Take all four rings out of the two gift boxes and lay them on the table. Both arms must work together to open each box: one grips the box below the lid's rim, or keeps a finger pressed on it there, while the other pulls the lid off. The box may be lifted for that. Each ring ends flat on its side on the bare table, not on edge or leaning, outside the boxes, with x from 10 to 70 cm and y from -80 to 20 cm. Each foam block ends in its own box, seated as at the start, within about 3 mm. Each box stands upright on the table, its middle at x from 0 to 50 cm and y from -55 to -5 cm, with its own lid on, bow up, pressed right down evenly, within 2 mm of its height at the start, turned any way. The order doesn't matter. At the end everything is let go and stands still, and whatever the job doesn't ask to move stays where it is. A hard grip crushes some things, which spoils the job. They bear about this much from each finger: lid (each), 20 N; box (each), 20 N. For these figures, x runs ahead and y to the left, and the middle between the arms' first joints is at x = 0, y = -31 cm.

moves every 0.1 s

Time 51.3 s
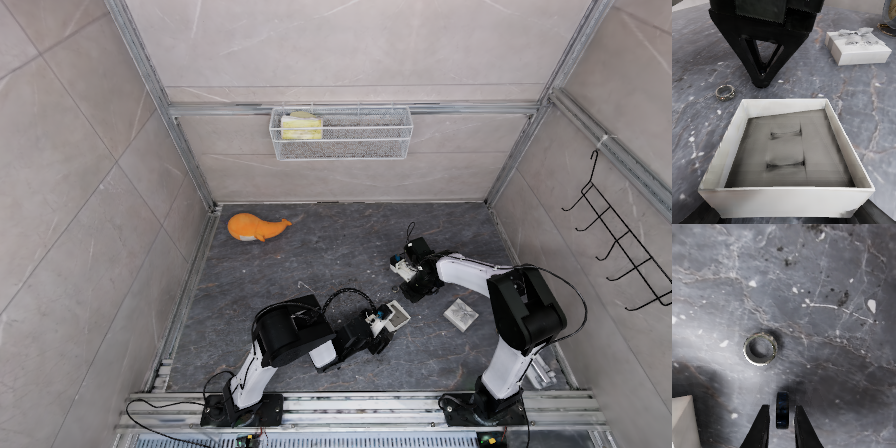C550 R555725361489598515582501557019 L535725338574543552557500418069

R500500500500500500494
R500500500500500500494
R500500500500500500495
R500500500500500500495
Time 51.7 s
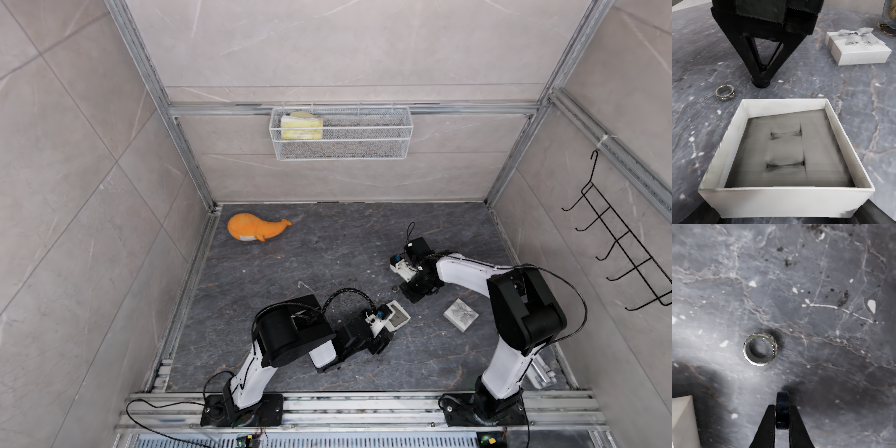C550 R555725361489598515582501557010 L535725338574543552557500418069

R500500500500500500495
R500501500500500500495
R500500500500500500495
R500500500500500500495
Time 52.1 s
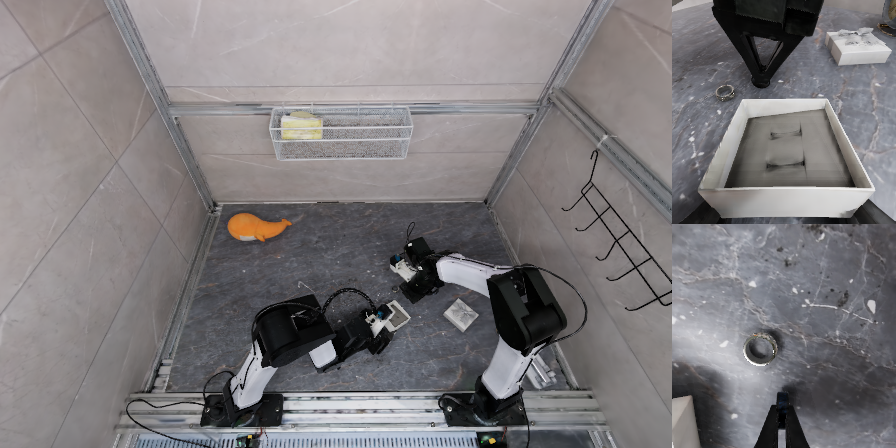C550 R555725361489598515582501557007 L535725338574543552557500418069

R500500500500500500495
R500496500495500507507
R499491499491500513500
R499491500486500519500
R498493501484499522500
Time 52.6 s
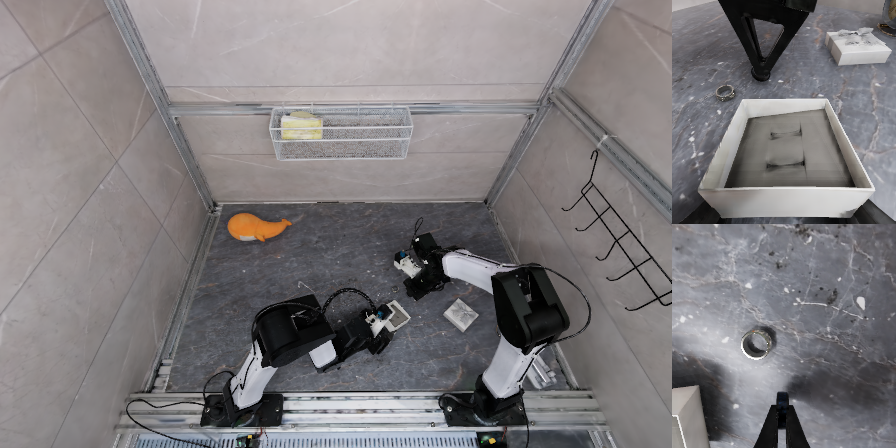C550 R556723362479597510583512554008 L535725338574543552557500418069

R495498498483497524500
R493502492481496525500
R492501491481496526500
R492498493481496527500
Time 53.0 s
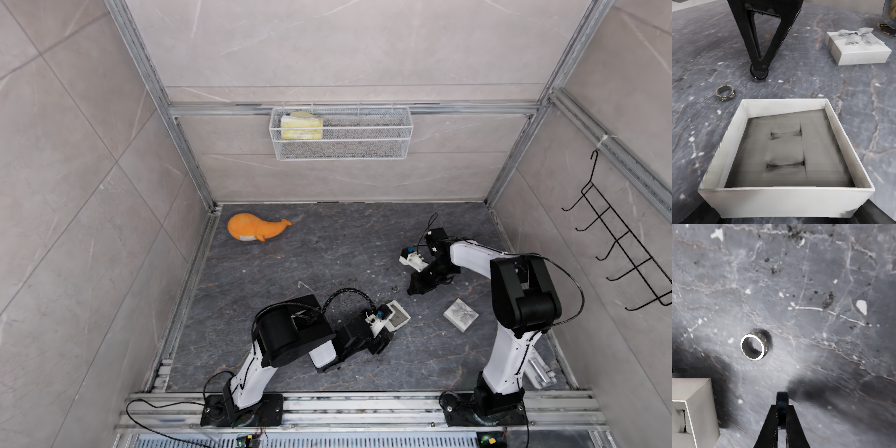C550 R557724363460591496578537550008 L535725338574543552557500418069

R492496494482496528500
R492495493482497528500
R492494491481497528500
R493493491481497528500
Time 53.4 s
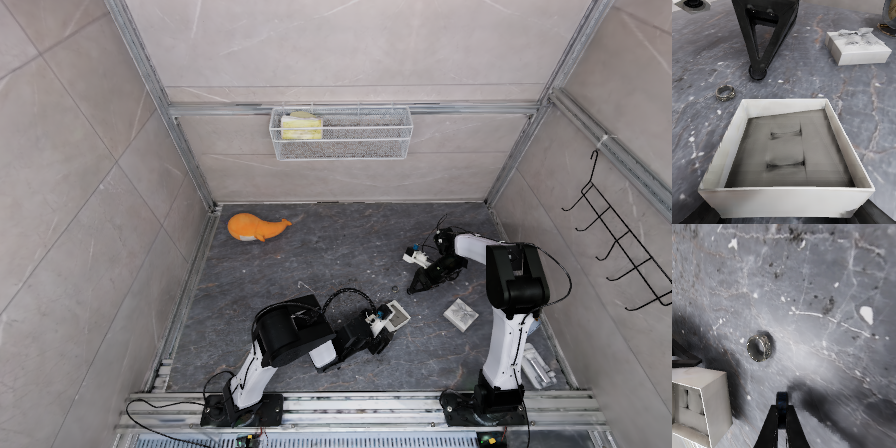C550 R557724364441579483567560544008 L535725338574543552557500418069

R493494491485498522500
R493496490490499516500
R493496490493499511500
R494498493495499508500
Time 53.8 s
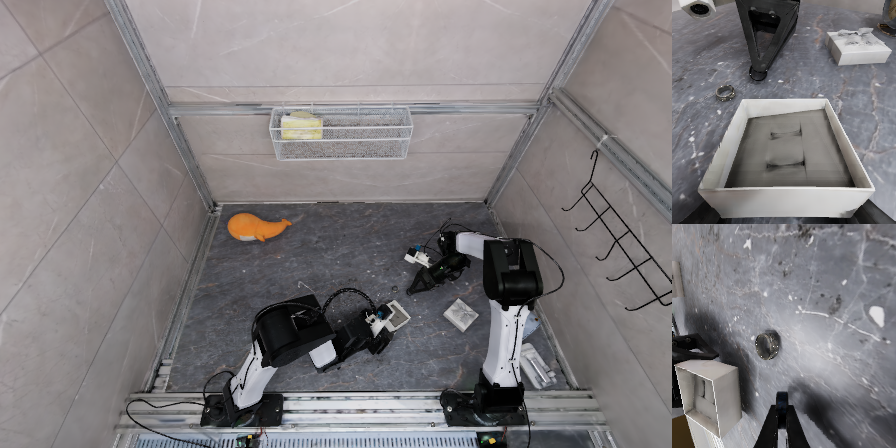C550 R556724363432570477559570540008 L535725338574543552557500418069

R495500494495500506500
R496501494495500505500
R496500495495501505514
R496500495495501505512
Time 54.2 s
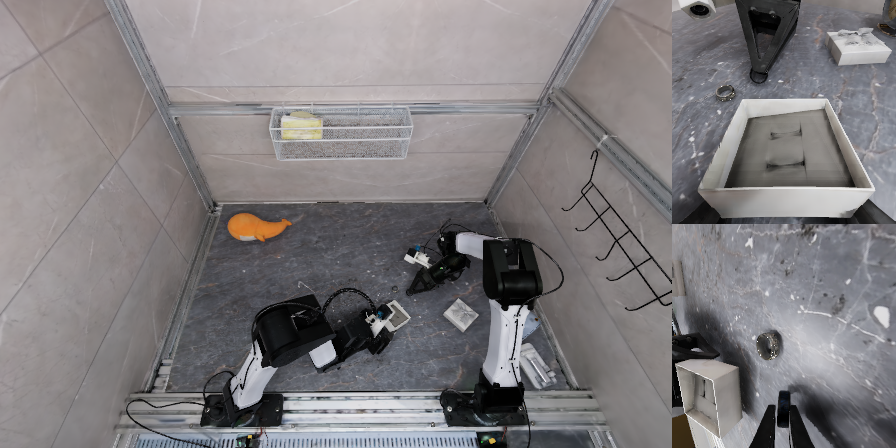C550 R556724363432570477558570540016 L535725338574543552557500418069

R496500495495501505508
R496500495495500505500
R497500495495500504500
R498499496497500503500
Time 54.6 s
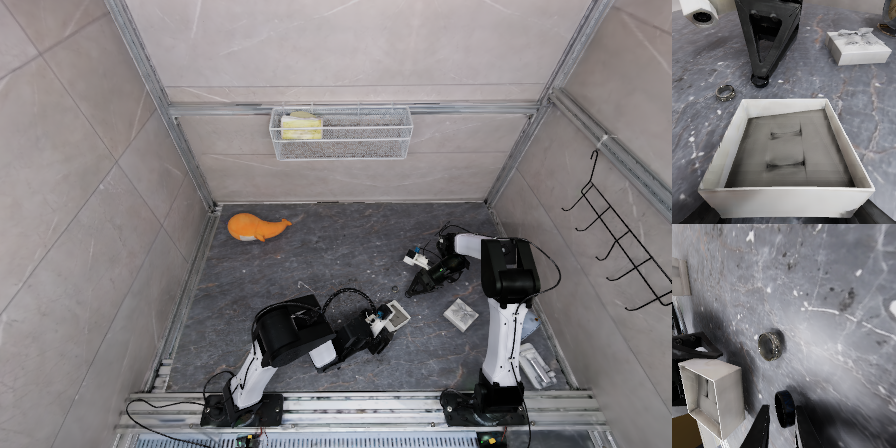C550 R555725362430566474556574537020 L535725338574543552557500418069

R507494505
R516491513
R520487515505499494500
R520485511509498487500
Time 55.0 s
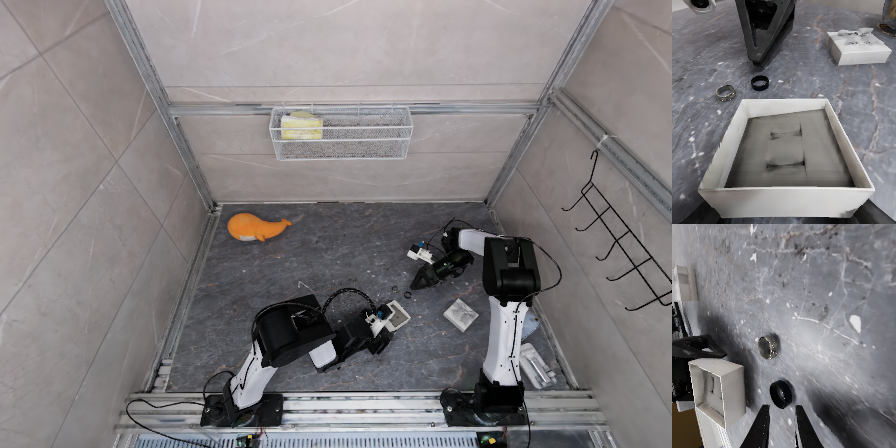C550 R558723366428566476555574538020 L535725338574543552557500418069

R520484502512497480500
R522478501516496476500
R529478493519496474524
R536482486520497473524
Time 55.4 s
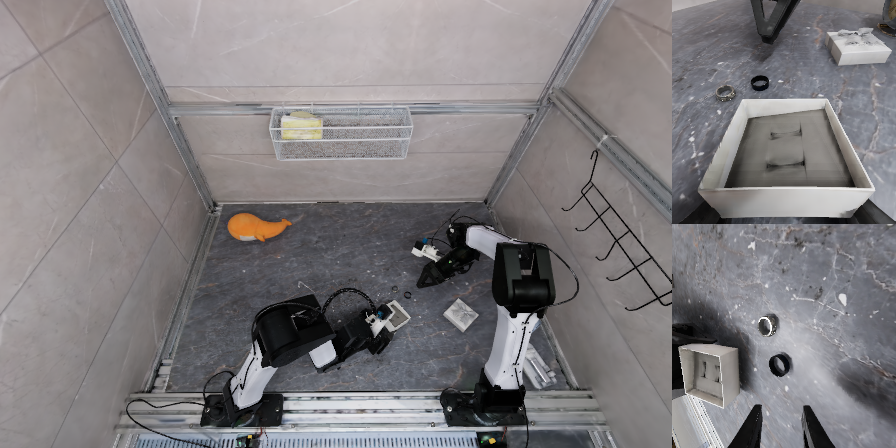C550 R564716364442580483565558549037 L535725338574543552557500418069

R541489479519498472532
R545491480520498472519
R537494491517499478511
R540499493517499479518
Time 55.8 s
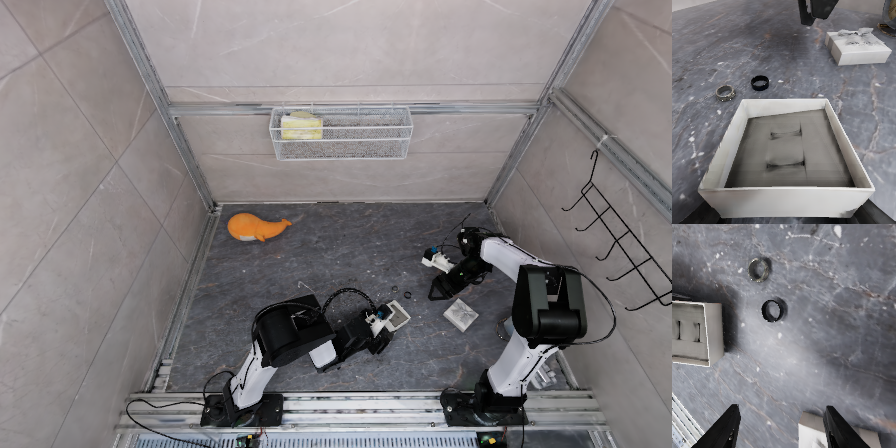C550 R573713355460591493573537557066 L535725338574543552557500418069

R541503491516498480517
R542504485515498480509
R539502489515498482513
R534502495515498484513
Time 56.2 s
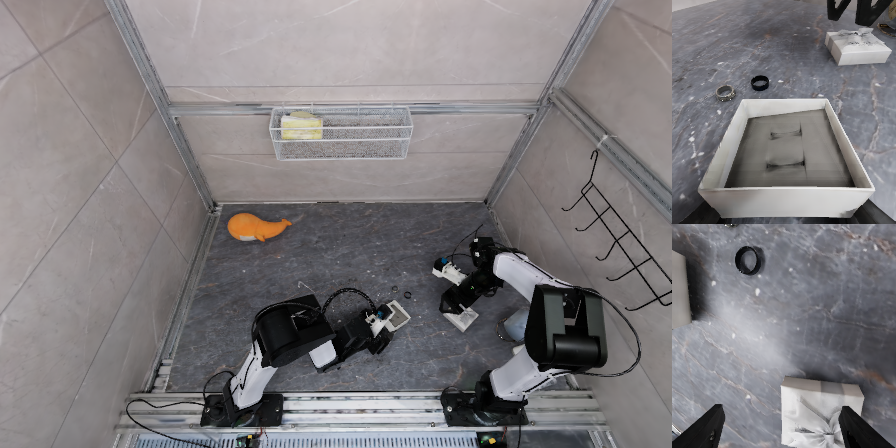C550 R581714348470596500576523561084 L535725338574543552557500418069

R530504497513499486508
R526503499511499488500
R523501502510499489500
R520500504509499490500
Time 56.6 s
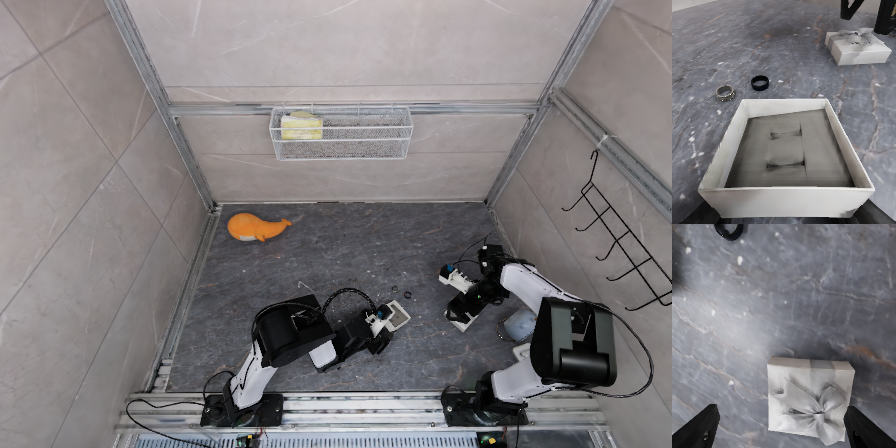C550 R587716344478597506576514563091 L535725338574543552557500418069

R518500503508500491500
R518500502508500491500
R518500501508500491500
R517500502508500491500
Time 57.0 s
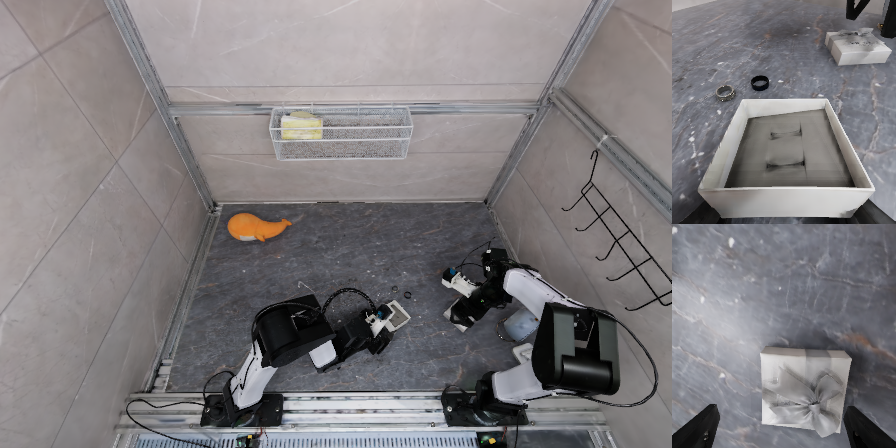C550 R590717342480598508576510565091 L535725338574543552557500418069

R515499504507501492500
R513498506506501493500
R511498506506501494500
R510498506506501494500
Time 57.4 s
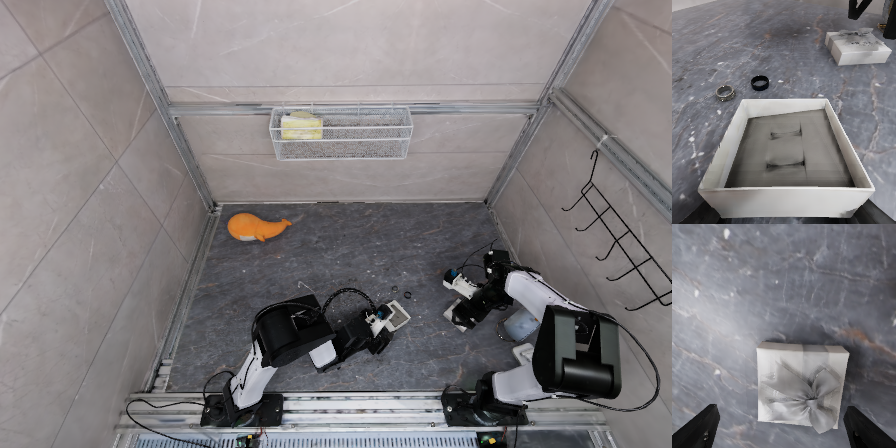C550 R591717342481598509575508565091 L535725338574543552557500418069

R510497506506501494500
R510497506505502494500
R508497506504502495500
R506499504503501497500
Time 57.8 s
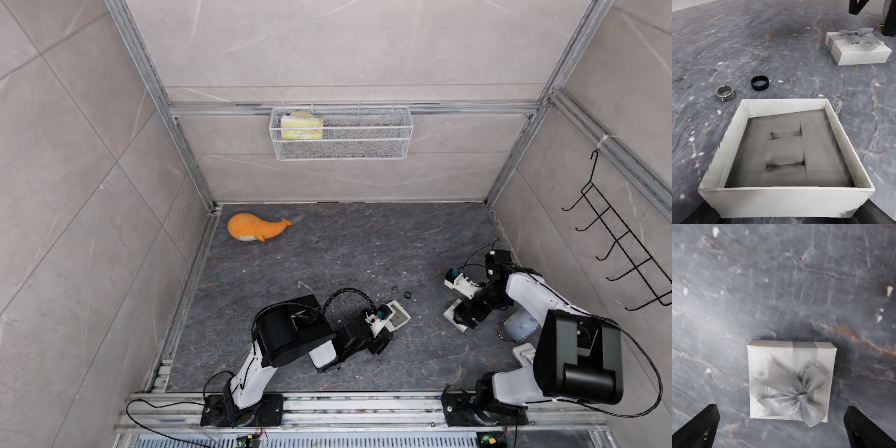C550 R592717343485598513576503565091 L535725338574543552557500418069

R503500502
R501500500
hold
hold
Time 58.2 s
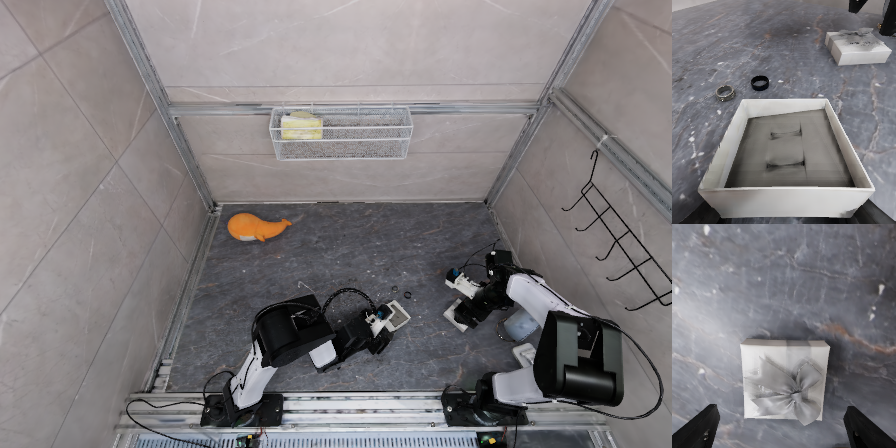C550 R593717343487598514576501565091 L535725338574543552557500418069

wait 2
R499507501 L499503500
R499513502 L499505500
R498519503 L499505500500500500522
R498522504499501500500 L500505499500500500522
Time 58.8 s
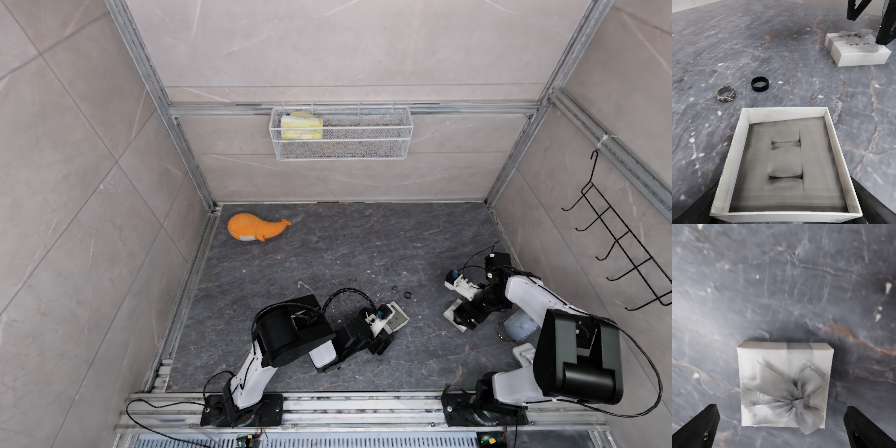C550 R593719343487598515576501565091 L535724338574542552557500418077

R499522504499501500495 L499506499500500500513
R499519505500501500495 L499507499
R499514504500501500495 L494493497
R499510504500500500495 L490480494
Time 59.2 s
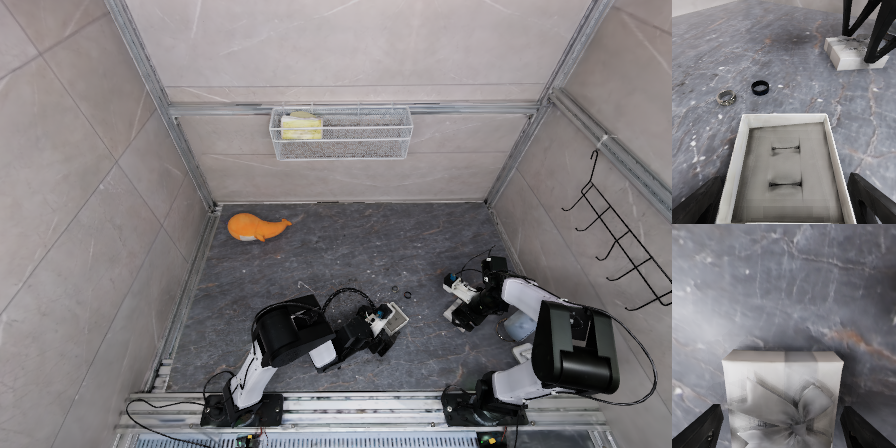C550 R593724344487598514577501564086 L536723338575541552557500418090

R499507503499500500495 L486469491
R498506501499500500495 L478464491497500504500
R498505500498500501495 L471471491495500508500
R498505499498500501495 L465485491492500513500
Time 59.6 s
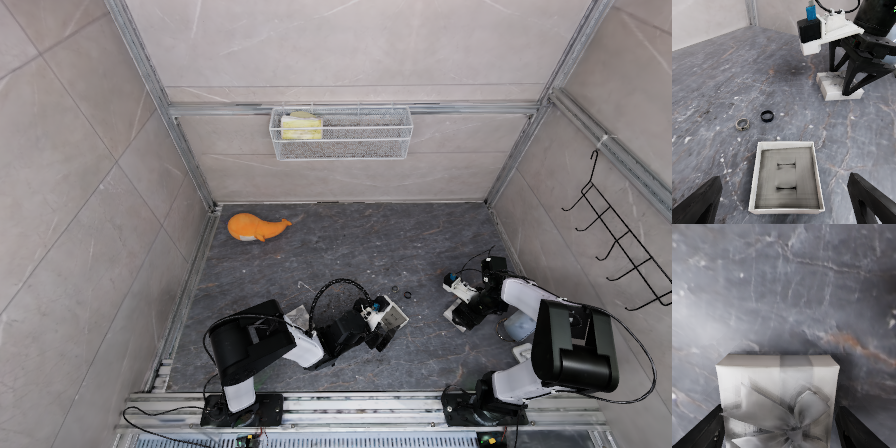C550 R593725344487598515577500564078 L532705336576537553557499418090

R498505499498500501495 L457499493489500518500
R498504499498500500495 L450511495487501522500
R498502500499500500495 L450518494486502524500
R499501501500500500495 L449520492485503525500
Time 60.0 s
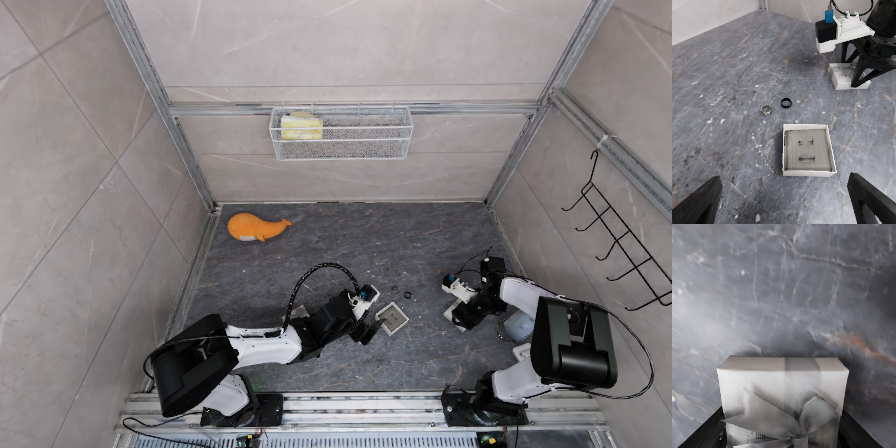C550 R593726344487598514577501564073 L521699337571547552559499420090

L450518491484504525500
L456514492486504522500
R500500501500500500508 L455512491486505521500
L452513490485505522500
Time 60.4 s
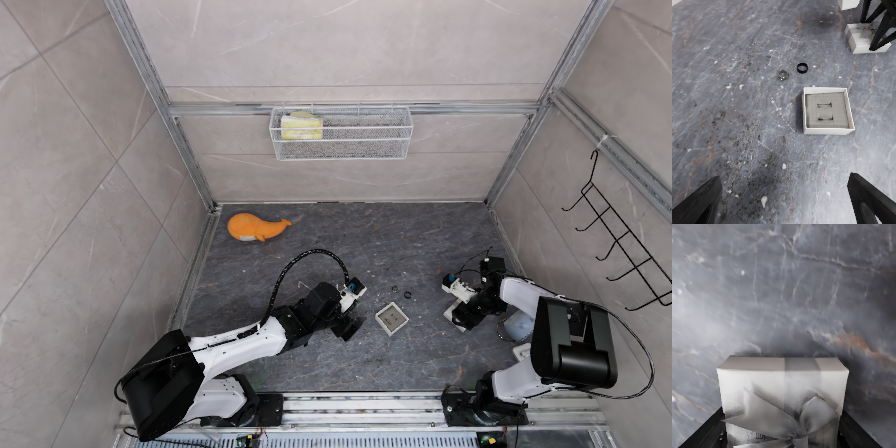C550 R593726344487598514577501564073 L506699338560566545560500420090

L456513490486505520500
R497485500500501503500 L457512489486505519500
R495470500501501507500 L457513488486506519500
R494461501502502508500 L458512489486505518500
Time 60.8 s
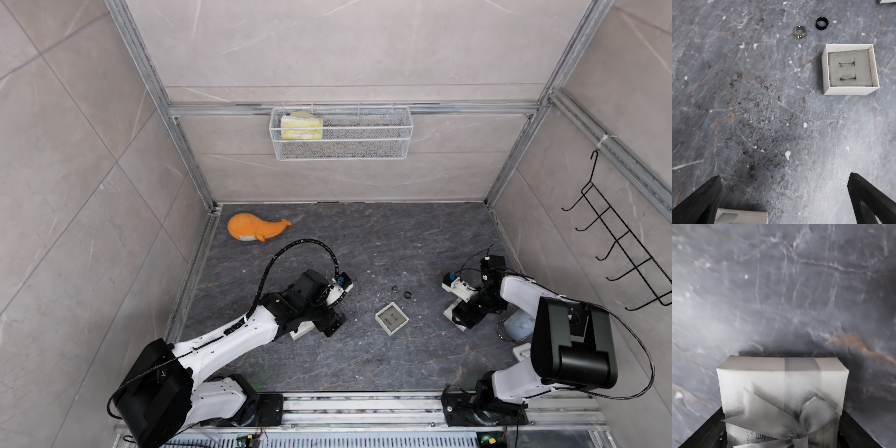C550 R593723345485598514577503563073 L494700339548579537559501419090

R481459498503502510500 L456511490486505518505
R468464493502502511500 L455511489485506518505
R464472490500502511500 L458513489486506517500
R458480490500503511500 L458515487485506517500
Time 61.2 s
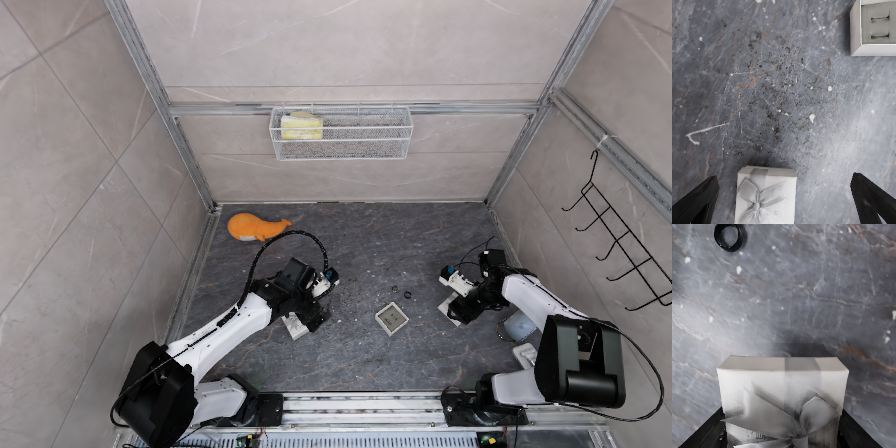C550 R585715344478596516577507563073 L482701341536588530559503419094

R457484492500504510500 L457516486484506518500
R457487493501504509500 L459514488484505517500
R457491491501505509500 L464523488486505515500
R457493490501506509500 L467533488487505513500
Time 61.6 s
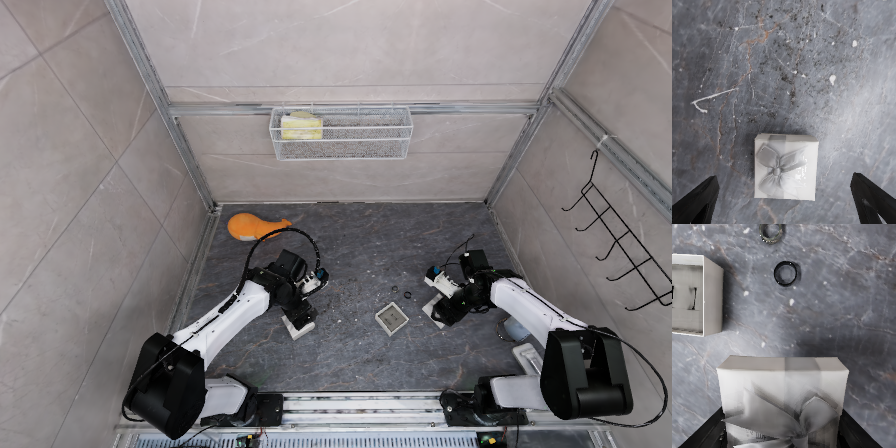C550 R571713341472595515577513562073 L471704341525595520557502418094

R459492494502506508500 L470537487488505512500
R458491496503506509500 L477531487490504510500
R459491498503506509500 L486519488493503506500
R462491498503506508500 L492510490496503504500
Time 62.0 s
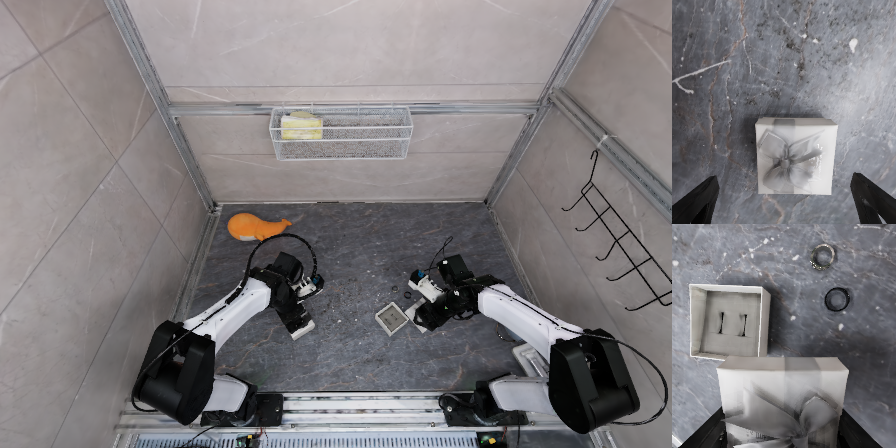C550 R558713338468593515577517561073 L466711340519597514555501417094

R474491501503505507500 L493508491496502503500
R479491503503505506500 L493508490495501503500
R482492503504505505500 L493508489495501503500
R480492501504503505500 L494508490495501503500
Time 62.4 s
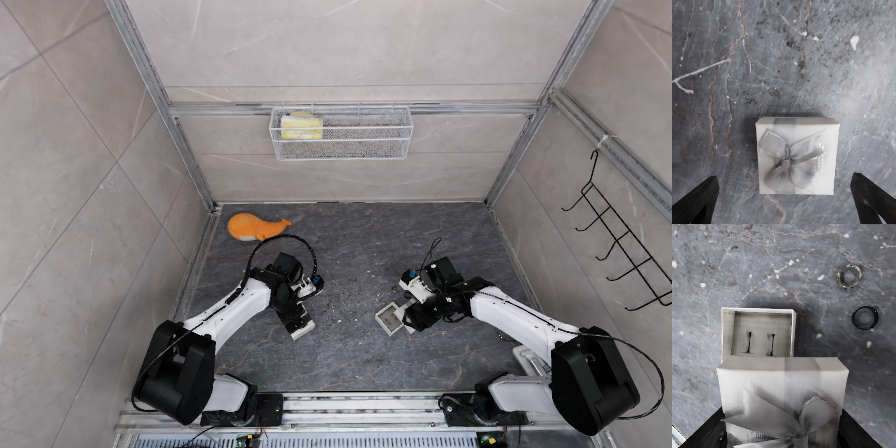C550 R551712338465592516578520559073 L466711340519597514554502416094

R483493502504503504500 L495506491496501502500
R488493504504503504500 L497504494497500502500
R491494504504503503500 L498502496
R491494504503502502500
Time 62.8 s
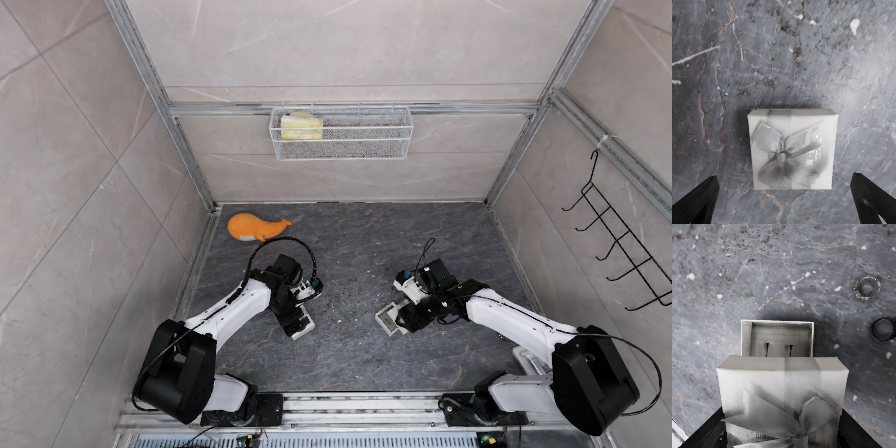C550 R545711337462591517578522558073 L465713338517598511554500416094

R491495503503502502500
R492495503503502502500
R493495505504502502500
R496495505504502501500
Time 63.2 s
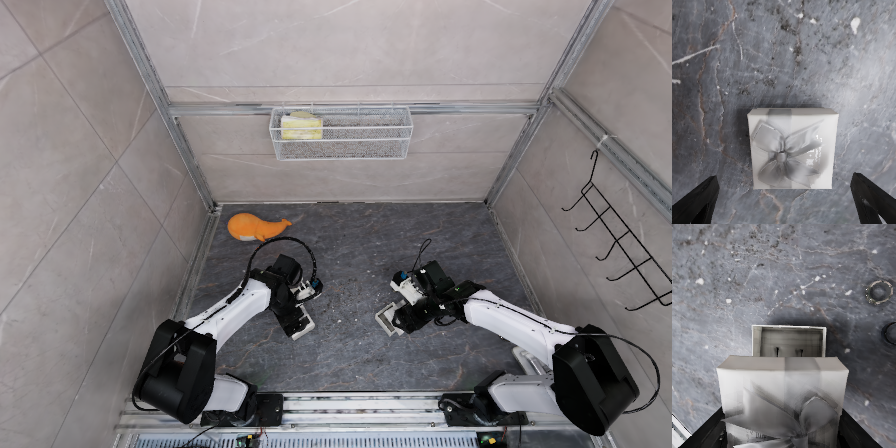C550 R543711336461590517579523557073 L465713338516598511554500416094

R498496505504501501500
R500496505503501501500
R501496505503501501500
R501497505503500500500
R501497505503500500500
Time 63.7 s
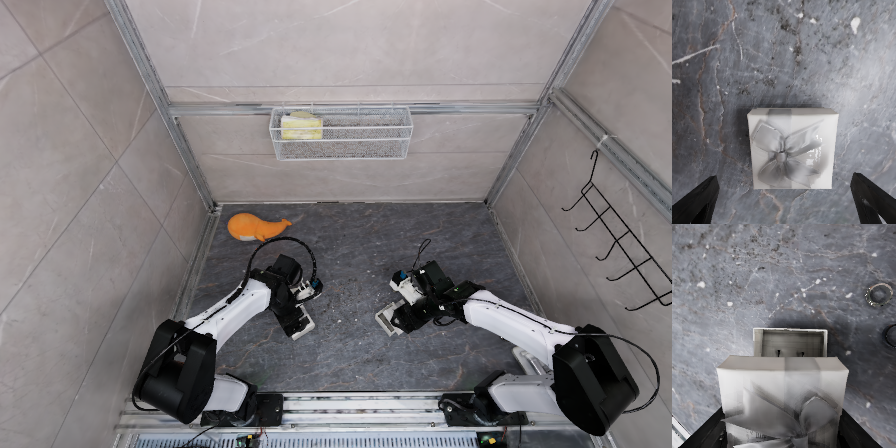C550 R542711337461590518579523557073 L465713338516598511554500416094

R501497504
R501497504
R501497502
R500497501
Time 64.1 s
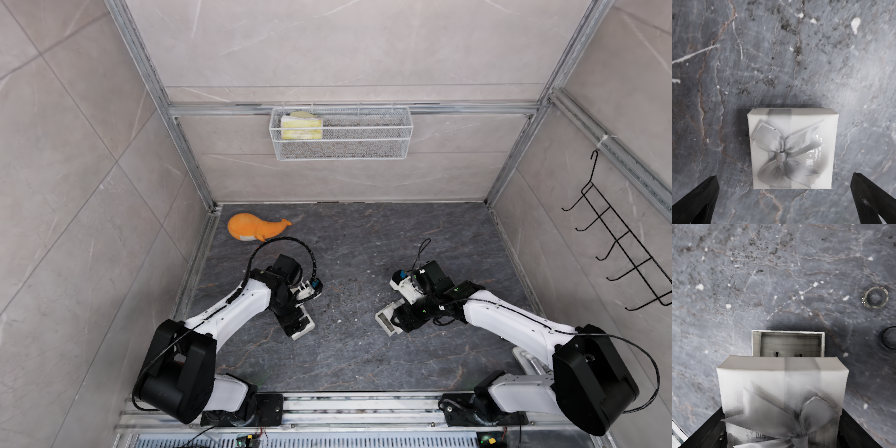C550 R542711337461590519579522557073 L465713338516598511554500416094

R500498501
R500498501
R500498501
R500498500
hold
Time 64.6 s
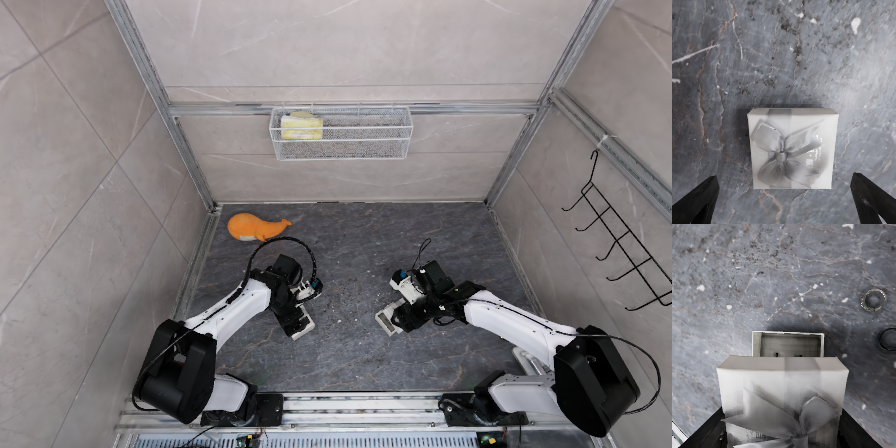C550 R542710338461590520579522558073 L465713338516598511554500416094

hold
hold
hold
R501509503500502500500
R502518507500504500500
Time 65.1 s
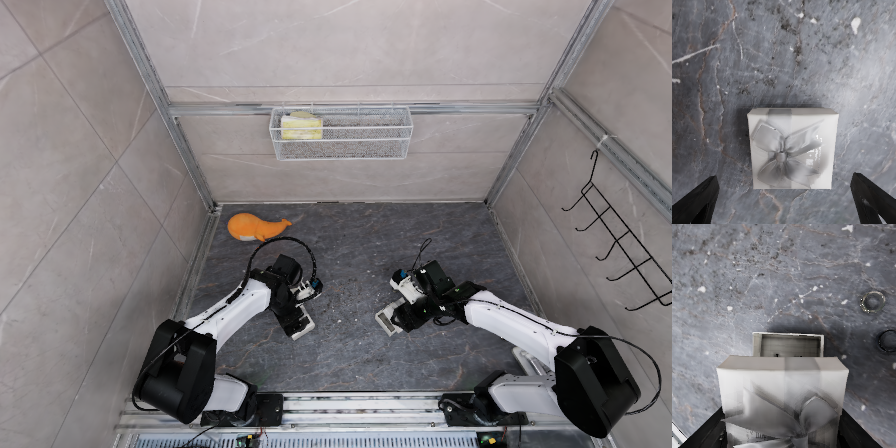C550 R542710338460589521579522558073 L465713338516598511554500416094

R502523507499504500500
R501525506499504500500
R498517506
R496511508
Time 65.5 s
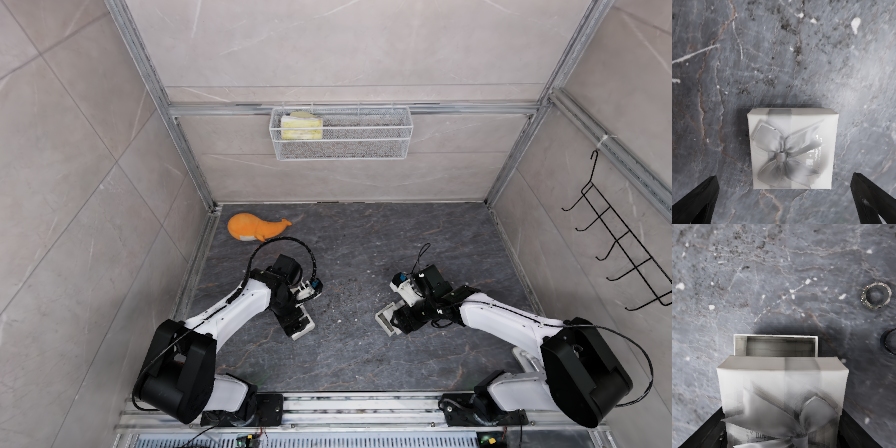C550 R543716339461589522580521556073 L465713338516598511554500416094

R494506510
R493505511
R492503511
R490500512
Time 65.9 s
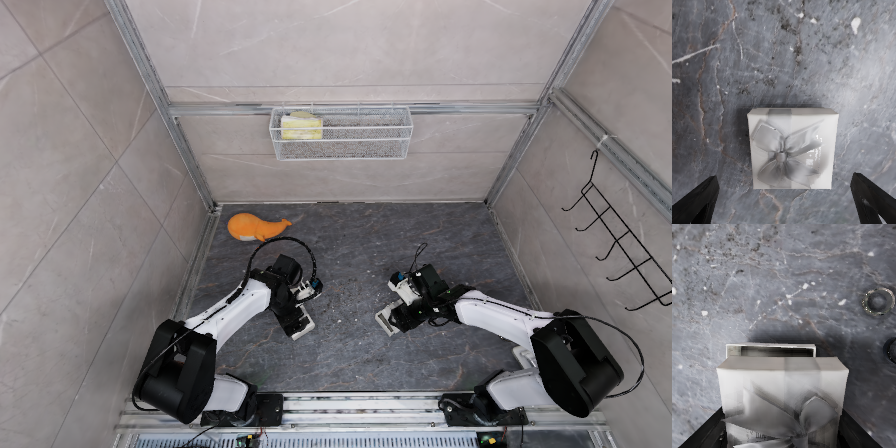C550 R542718341461590521580521556073 L465713338516598511554500416094

R487498509
R486499505
R485500501499501499500
R485501501499501497500
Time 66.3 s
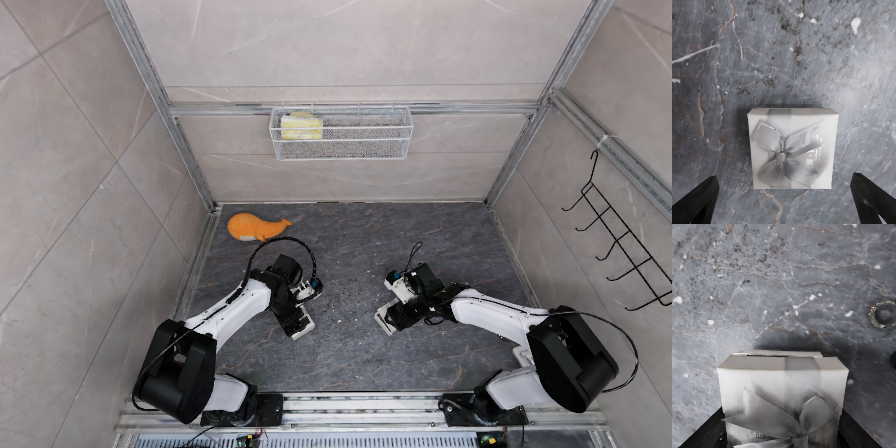C550 R539718342461590522580521556073 L465713338516598511554500416094

R487502502498502495500
R490504501497502493500
R493505500497503492500
R495507499496503491500
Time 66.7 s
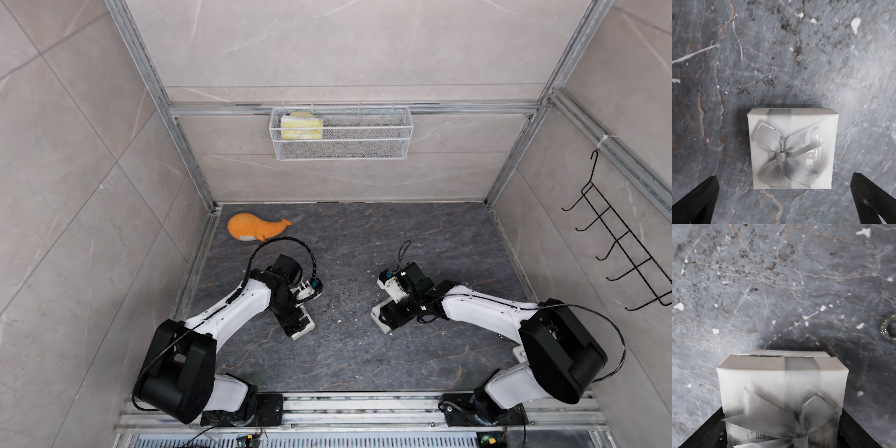C550 R535718342466592522581517556073 L465713338516598511554500416094

R497507499496502490500
R497507499496502490500
R497507498496502490500
R497507497496502490500
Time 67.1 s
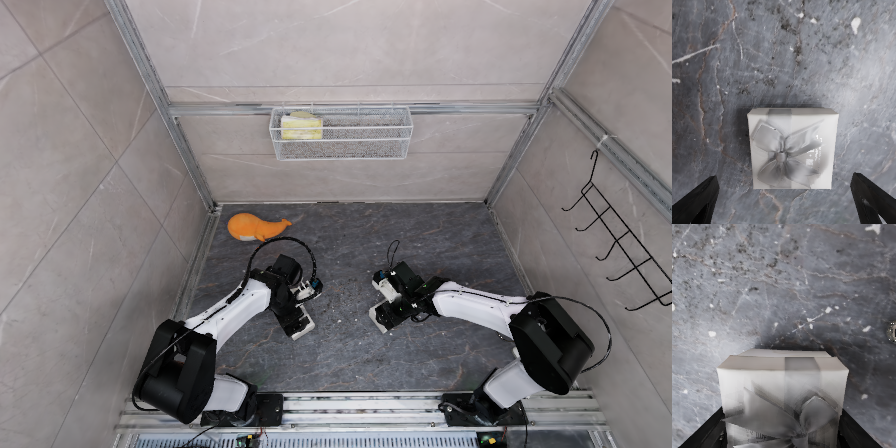C550 R533719342473594520582511556073 L465713338516598511554500416094

R498508497496502489500
R498509497496502489500
R499509498496503489500
R500510497496503489500
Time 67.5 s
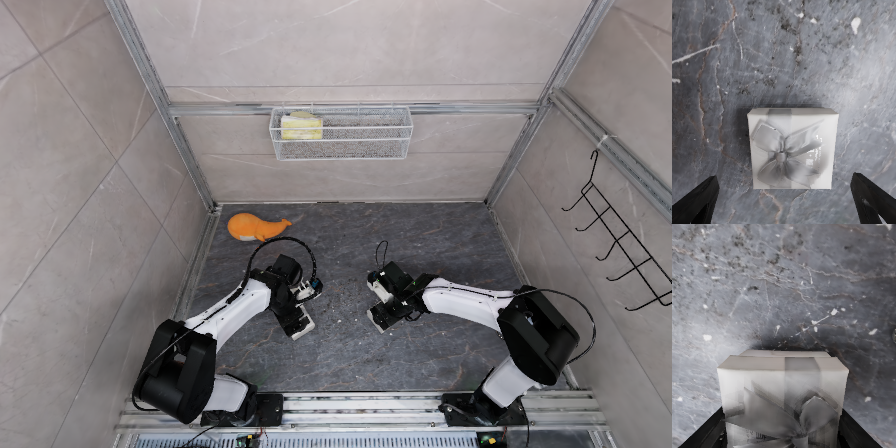C550 R532720343481596519583505556073 L465713338516598511554500416094

R501510497496503490500
R501510497496502491500
R502511497497502493500
R502512497497502495500
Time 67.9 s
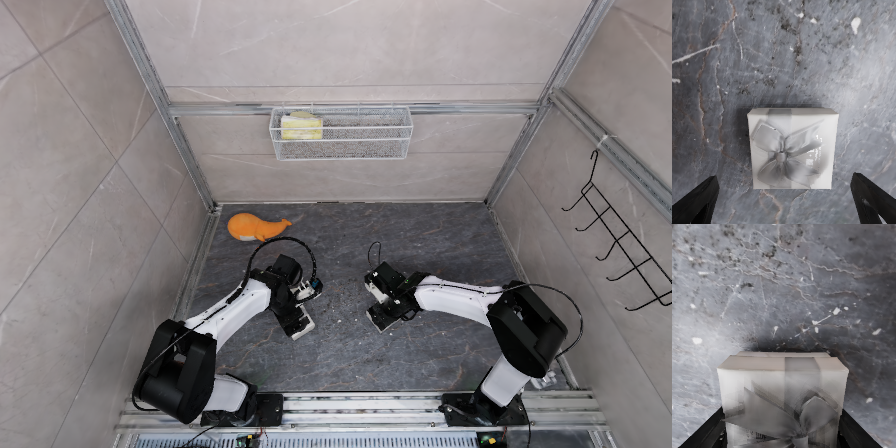C550 R532722343487598517583501555073 L465713338516598511554500416094

R501510497498502496500
R501508497498501497500
R501508497498501497500
R501508497497501497500
R501508497497501497500
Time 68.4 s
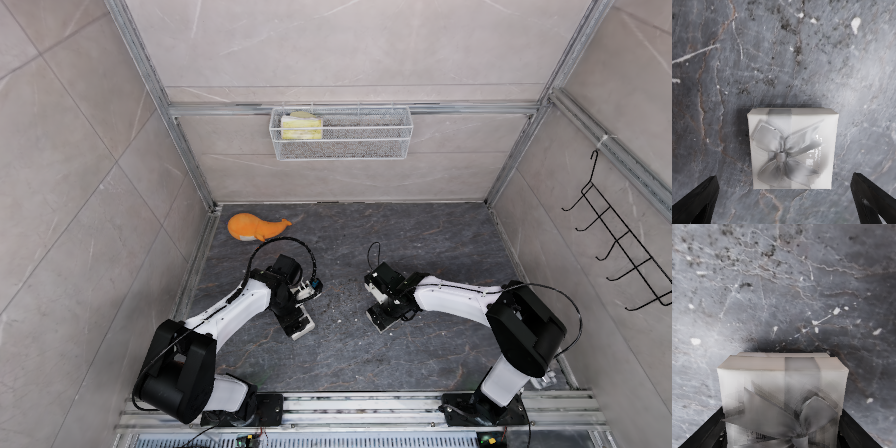C550 R532722343487598517583501555073 L465713338516598511554500416094

R501508497497501497500
R502508497498501497500
R502508497498501498500
R501507497
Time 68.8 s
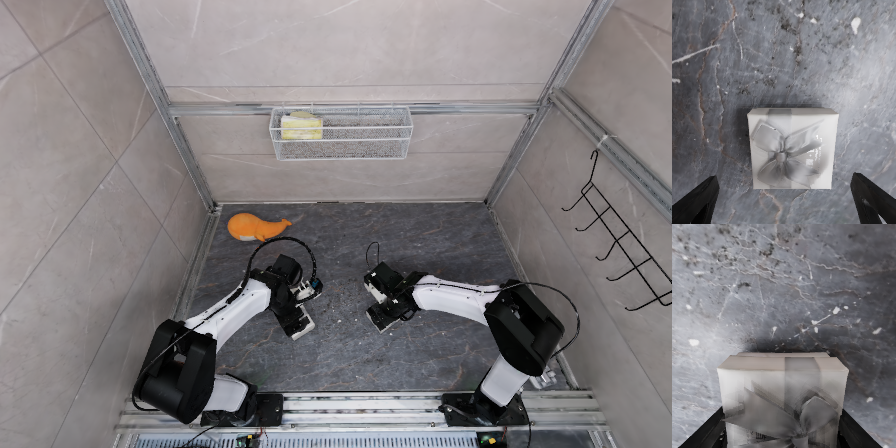C550 R532722343489598517584500555073 L465713338516598511554500416094

R501507497
R501507497
R502507497
R501507497
R501504498 L503506499
R500501500 L506513497500501500500
L506519497
L507521500
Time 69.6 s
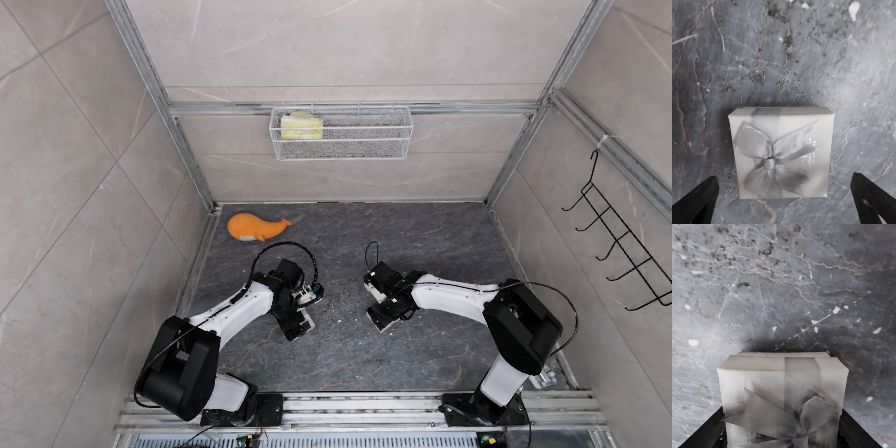C550 R532722343489598516584500554073 L465717335515599508553498415094

L505517505502500499495
L505514507503500498495
L504509507503500498495
L504505506503500498495
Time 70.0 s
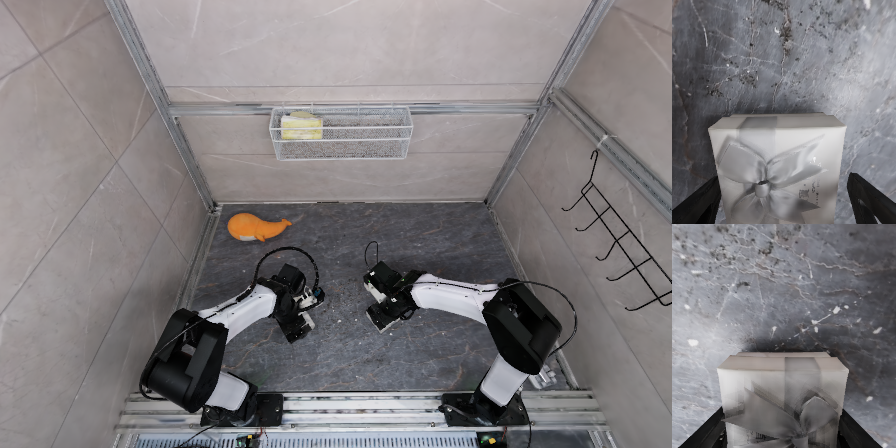C550 R532722343490598516584500554073 L465722335515598508553498415088

R500501499500500500518 L504502506503500498495
R500501500500500500518 L503501505502500499495
R500499500500500500511 L503500504502500499495
R500496500 L502500503501500499495
